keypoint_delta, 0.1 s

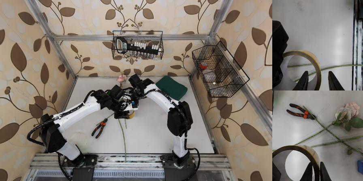R -71 715 446, -55 83 -3, 5 7 100, 12. L -65 705 367, 50 87 1, 5 -2 -100, 32. Camera 899, -1 78 62, 100 2 0

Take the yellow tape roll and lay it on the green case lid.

R513498504498500521499498498 L485486502467509475494507482
